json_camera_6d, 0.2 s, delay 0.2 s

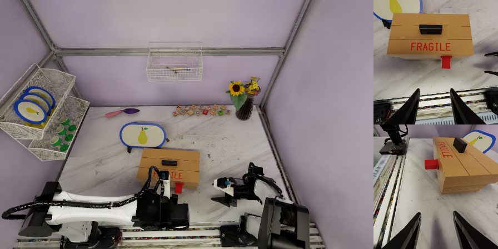R 121 291 807, -85 18 50, 17 -80 57, 58. L -78 276 702, 5 6 100, 100 7 -6, 51. Camera 881, 0 -63 -77
{"right": {"position": [0.121, 0.291, 0.807], "rotation": [-0.501, -0.569, -0.653, 0.169, -0.804, 0.570], "gripper": 0.058}, "left": {"position": [-0.078, 0.276, 0.702], "rotation": [0.071, -0.996, 0.061, 0.996, 0.068, -0.055], "gripper": 0.051}}

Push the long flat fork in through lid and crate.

{"right": {"position": [0.121, 0.291, 0.807], "rotation": [-0.500, -0.570, -0.653, 0.170, -0.803, 0.571], "gripper": 0.059}, "left": {"position": [-0.081, 0.272, 0.698], "rotation": [0.062, -0.996, 0.059, 0.997, 0.059, -0.056], "gripper": 0.052}}
